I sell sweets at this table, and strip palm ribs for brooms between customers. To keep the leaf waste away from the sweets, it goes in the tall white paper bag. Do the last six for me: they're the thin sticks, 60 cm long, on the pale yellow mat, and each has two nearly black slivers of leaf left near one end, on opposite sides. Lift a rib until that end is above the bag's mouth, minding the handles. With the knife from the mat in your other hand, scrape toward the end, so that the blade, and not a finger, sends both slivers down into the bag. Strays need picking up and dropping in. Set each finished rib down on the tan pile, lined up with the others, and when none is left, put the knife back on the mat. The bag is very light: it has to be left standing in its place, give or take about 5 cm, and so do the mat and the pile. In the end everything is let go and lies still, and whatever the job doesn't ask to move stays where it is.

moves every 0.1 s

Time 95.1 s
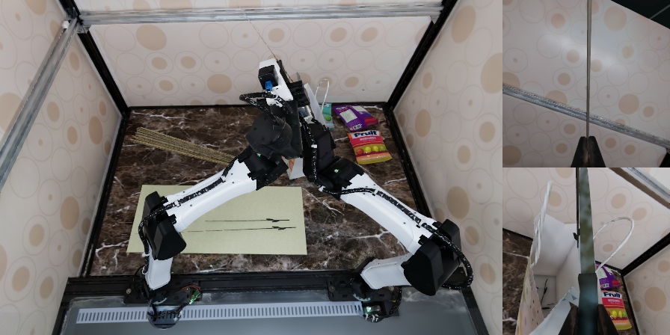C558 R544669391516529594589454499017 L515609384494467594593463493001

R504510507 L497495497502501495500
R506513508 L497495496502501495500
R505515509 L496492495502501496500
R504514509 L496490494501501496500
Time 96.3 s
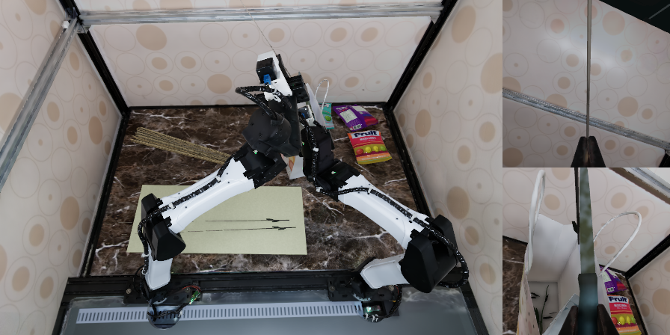C558 R545673394515525596591458497017 L513603381495468595593464493001

R505511501496499496490 L461441463502500494500
R504512502496499496490 L461444465502500495500
R502511501496498496490 L468456472501500496500
R500509501496498496490 L475465476
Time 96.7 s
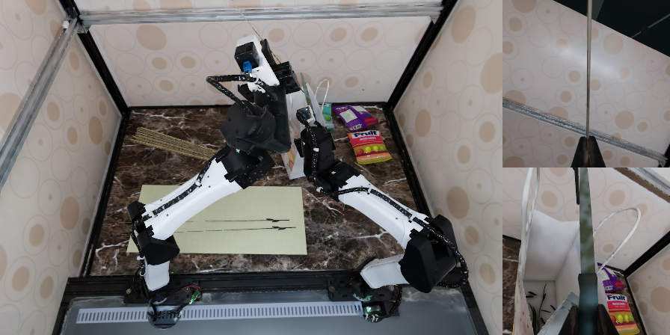C558 R547675395517526595590457496017 L505588373493466594591460492001

R498509501496497496490 L485475483
R496507501497498497490 L492483488
R494502498497498497490 L500494495
R493497496497498497490 L509505502497499504500
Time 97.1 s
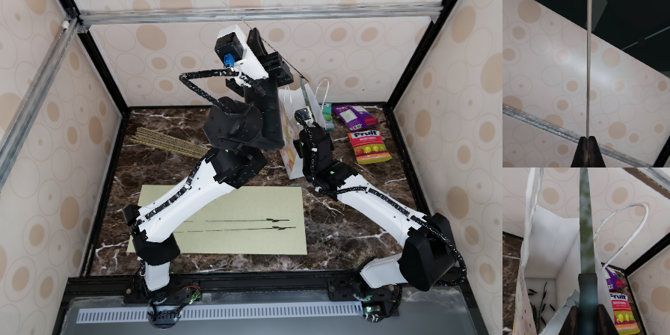C558 R546676395516527595590456497017 L501581369493463593588454489001

R491489492498498498490 L519521510496499506500
R490480489 L522529515496499506500
R492475489 L523536519497499504500
R495473489 L522539521
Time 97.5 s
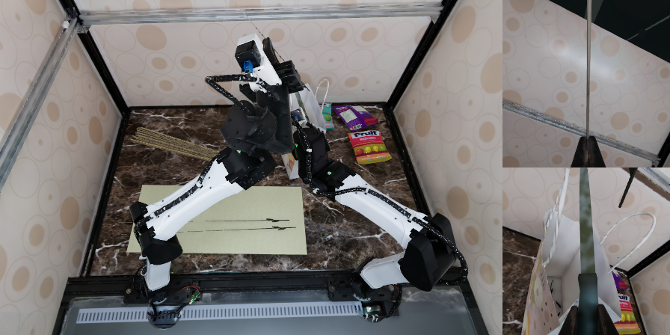C558 R541674392514528595589455501017 L507587372495465594591459490001

R501480492 L519540523
R505484494 L516539524
R508486495 L508531518
R508485496 L500523512
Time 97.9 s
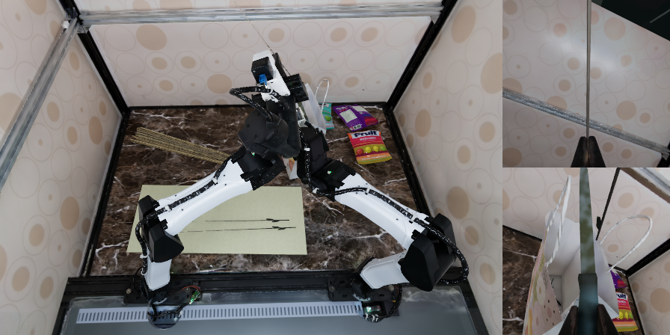C558 R540673391514529595589454501017 L512601379494468594592461493001

R510484497 L494511505502501498500
R512484498 L488499499502501497500
R513489501 L484487493503501495500
R514493503 L483481491503501495500
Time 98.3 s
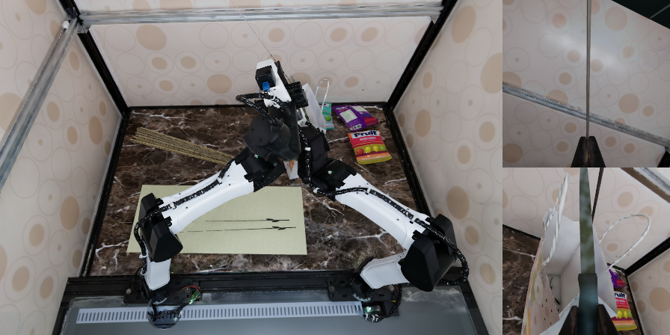C558 R541673391515530594589453501017 L514609382495468595592462493001

R514499506 L483480491503501496500
R514504507 L484481491502500497500
R511503506 L483480490
R508500505 L482478489
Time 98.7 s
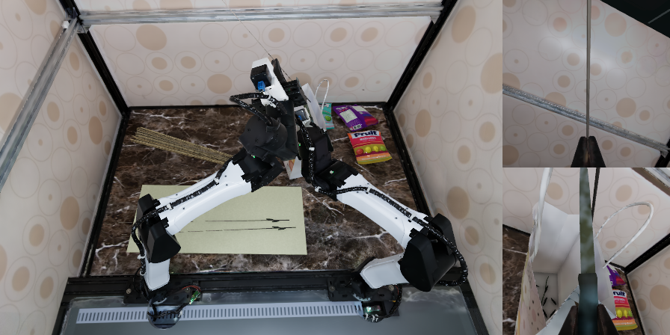C558 R545676393516530594589454499017 L512606381495467594591459491001

R506497504 L480473486
R505496504 L478469483
R505496503 L477467481
R506497502 L474465480
